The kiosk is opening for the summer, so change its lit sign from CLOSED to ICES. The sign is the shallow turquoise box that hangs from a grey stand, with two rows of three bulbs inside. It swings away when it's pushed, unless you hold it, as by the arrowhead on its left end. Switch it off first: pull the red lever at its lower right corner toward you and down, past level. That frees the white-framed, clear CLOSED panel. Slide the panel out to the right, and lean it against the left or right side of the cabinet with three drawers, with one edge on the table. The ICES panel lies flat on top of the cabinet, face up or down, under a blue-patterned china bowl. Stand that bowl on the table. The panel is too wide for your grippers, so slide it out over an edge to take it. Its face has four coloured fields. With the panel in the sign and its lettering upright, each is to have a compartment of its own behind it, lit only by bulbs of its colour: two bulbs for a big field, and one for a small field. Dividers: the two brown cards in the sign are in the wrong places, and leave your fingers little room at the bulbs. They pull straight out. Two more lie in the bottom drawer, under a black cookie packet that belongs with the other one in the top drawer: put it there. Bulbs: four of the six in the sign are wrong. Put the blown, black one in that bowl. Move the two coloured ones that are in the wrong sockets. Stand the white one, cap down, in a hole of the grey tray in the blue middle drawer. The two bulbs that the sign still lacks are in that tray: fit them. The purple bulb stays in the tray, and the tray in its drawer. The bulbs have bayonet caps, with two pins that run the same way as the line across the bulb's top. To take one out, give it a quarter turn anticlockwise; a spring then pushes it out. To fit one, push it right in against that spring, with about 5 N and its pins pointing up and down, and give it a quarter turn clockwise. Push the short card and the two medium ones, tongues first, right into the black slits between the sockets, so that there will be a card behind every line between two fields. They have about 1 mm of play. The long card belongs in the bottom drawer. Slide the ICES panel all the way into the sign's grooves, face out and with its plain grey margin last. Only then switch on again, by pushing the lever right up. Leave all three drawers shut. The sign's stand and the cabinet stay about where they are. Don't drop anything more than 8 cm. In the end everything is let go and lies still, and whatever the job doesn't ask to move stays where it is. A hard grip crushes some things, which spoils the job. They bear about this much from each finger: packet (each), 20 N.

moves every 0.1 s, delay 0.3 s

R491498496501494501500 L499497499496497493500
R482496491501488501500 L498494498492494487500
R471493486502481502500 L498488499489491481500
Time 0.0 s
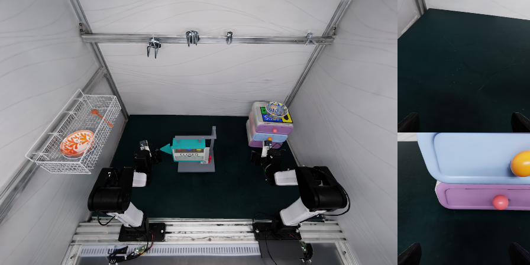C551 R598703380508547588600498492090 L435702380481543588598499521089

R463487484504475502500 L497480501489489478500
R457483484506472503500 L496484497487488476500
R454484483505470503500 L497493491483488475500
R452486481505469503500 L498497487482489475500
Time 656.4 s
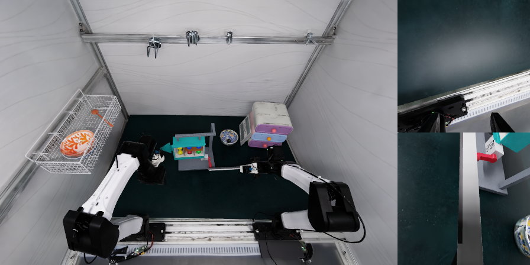C551 R562698350426559532495448585004 L464681321526596494595474486048

R495497477487496504497 L477496534514493506500
R495498477486496504497 L476497534514493506500
R495498477487496504497 L478496534514494507500
R494499477488496505497 L480496533514495507500
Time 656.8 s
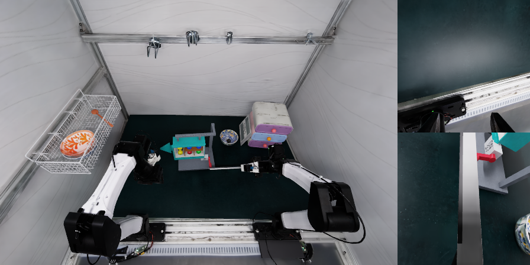C551 R563696350426560531495450587004 L461680322528596495596472492048

R493501477488496505497 L482496533515496507500
R493502477488496504497 L483496533515496508500
R493502477488496504497 L483496533516497508500
R493502478489496504497 L483496533516497508500
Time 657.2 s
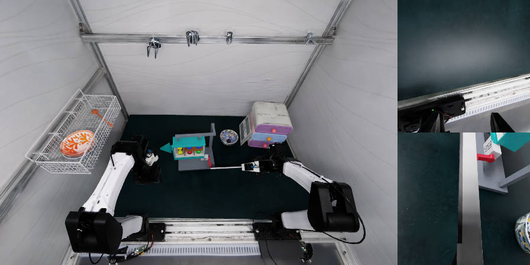C551 R563695350426560530495451587004 L460681322529596494596471496048

R493502480489496504497 L483496533515497508500
R495502483490497503497 L486496530514498507500
R497503486492499502497 L490497524512499506500
R499505489493500501497 L493499518509500504500
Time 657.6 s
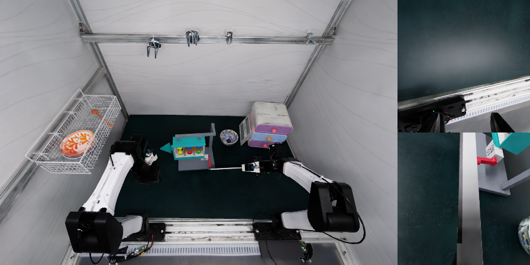C551 R563695348425560527495453588004 L459680323528596497596472497048

R500505491494500500497 L496500512506500502500
R500505493495500499497 L498499508504500501500
R500504496497500499497 L500499504
R500503498
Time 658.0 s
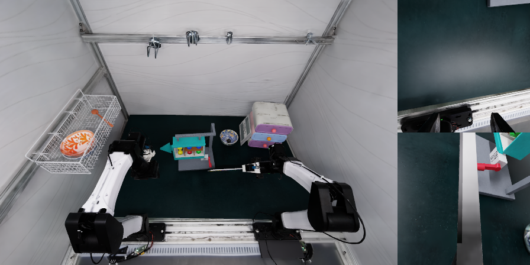C551 R562695346423559523494457590004 L456680329523597505597477496048

hold
L501500499
L501500498
L501500498
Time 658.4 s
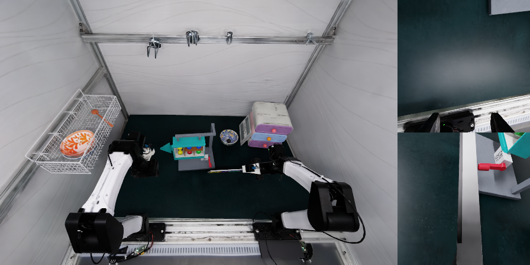C551 R562695344423560521494460592004 L455680330522597508597478495048

L501500498
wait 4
R504496503493501501497 L487501501497492498500
R508491506487502502497 L472501504495484496500
R507490507488502502497 L474501504495486496500
R509485509485503503497 L473502505493486495500
R509484507480502504497 L472502506492485494500
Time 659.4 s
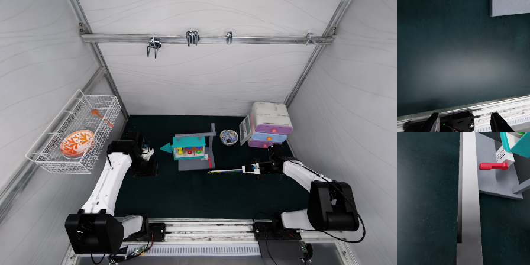C551 R562696344423561519494463593004 L453679331522597509597478500048

R510483510476503505497 L470502509492479492500
R509483509476503506497 L473503511491477492500
R505484506479502506497 L485504512491478491500
R502484508482502507497 L492504514491477491500
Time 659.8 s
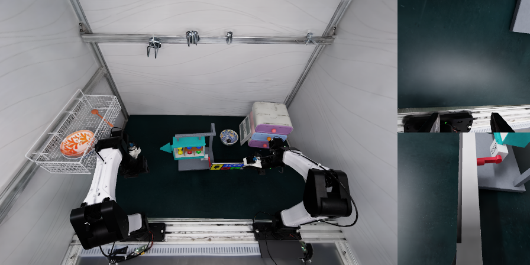C551 R565693349423563512497477597004 L442680334524597509595475520048

R499485512488501507497 L495505518491475492500
R497487516492501507497 L493508524492472492500
R497488511495501506497 L494510530492469493500
R500500500500500500497 L500500500500500500500
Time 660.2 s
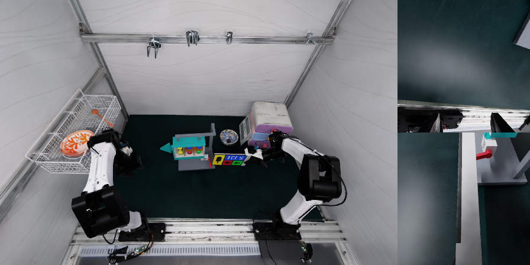C551 R567691355422562502499496600004 L438679336529596505586472542048

R500500500 L500500500500500500500
L497499492502505501500
R500495502 L497501492
R500495501 L498502493
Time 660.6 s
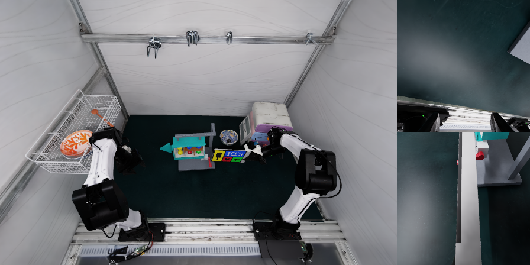C551 R567691358421561501499498600004 L439680338531595505581471551048

R500495501 L498503494
R500495500 L498503495
R500495500 L498503495
R500495500 L498503495
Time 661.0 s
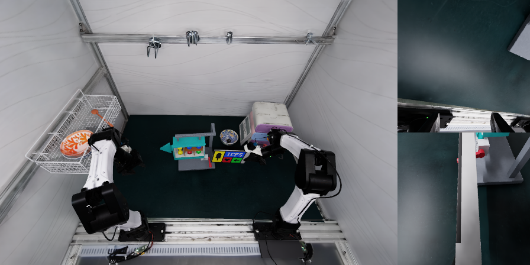C551 R567691358421562501500497600004 L439679338530595507583470547048

R500495500 L498503495
R500495500 L498503496
R500496500 L498502497
R500497499 L498502497
R500497499 L498502498
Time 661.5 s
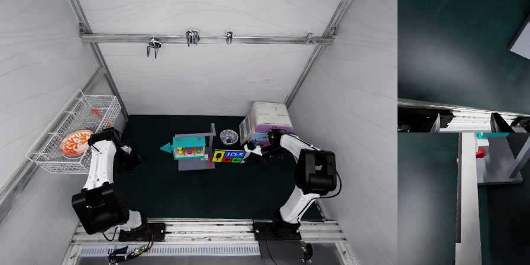C551 R567691358421562502500497600004 L439679337530595507584470546048

R500498500 L498502498
R500498500 L498502498
L498502498
L498502498
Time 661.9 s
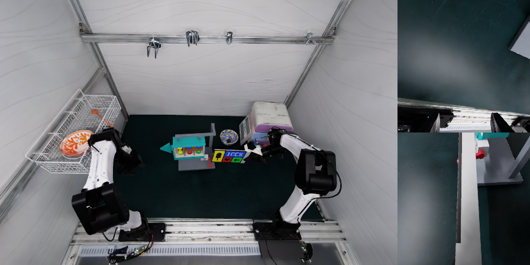C551 R567691358421562501500498600004 L439679337530595506584470546048

L498502498
L499502499
L499501499
L499501499
L504501500
L510501501
L514501502
L519499505
L521497511501498500500
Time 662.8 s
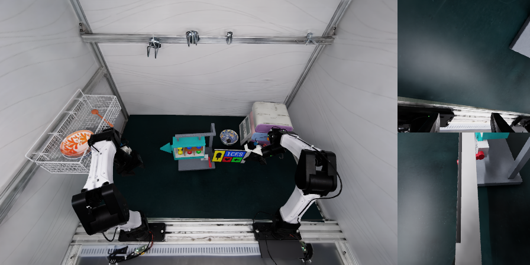C551 R567690358421562502500497600004 L439679336530595505583471547048

L523496515501496500500
L521498520500490499500
L518499525498485498500
L515500529497481496500
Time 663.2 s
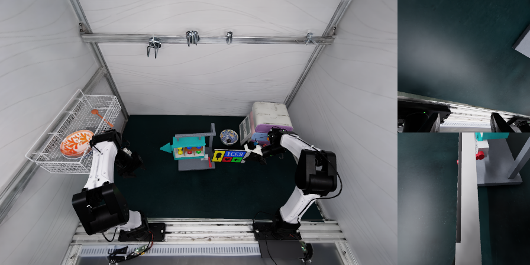C551 R567690358421562502500497600004 L440681335531595503580473553048

L516499532497480496500
L516496535499479496500
L517494536499478496500
L518494535499478496500
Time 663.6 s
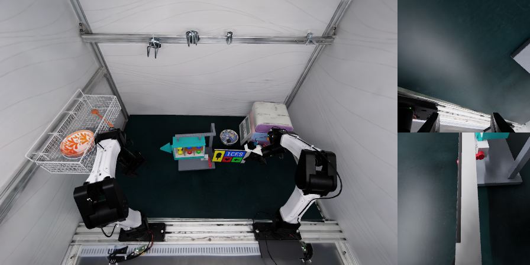C551 R567690358421562502500497600004 L441684338532595499568478569048

L519495535498479496500
L520495535499480496500
L521495537499480495500
L523495541498479495500
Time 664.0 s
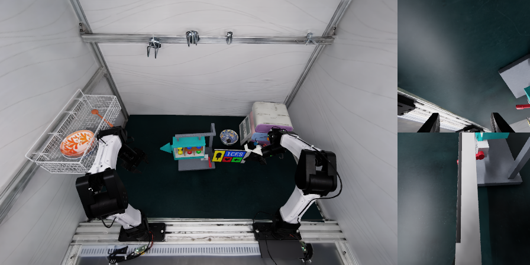C551 R567690358421562502500497600004 L441685344534594500548483586048

L525495545498479495500
L526495548498478495500
L527496548497477495500
L528495547497478495500
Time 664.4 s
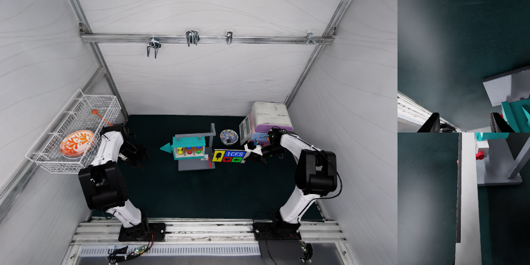C551 R567690358421562502500497600004 L442687351537593501525489596048

L529495546498480495500
L527493534500487496500
L525491524502494497500
L531490516503499498500
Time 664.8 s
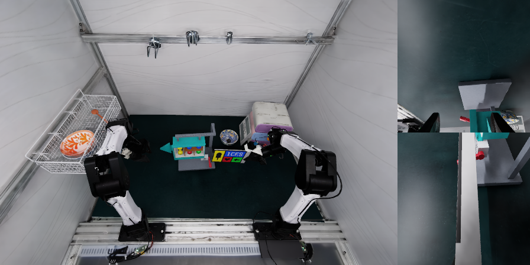C551 R567690358421562502500497600004 L444689363539592503497498600048

L537490515503502498500
L543491515502504498500
L545490515502504498500
L543491515502504498500
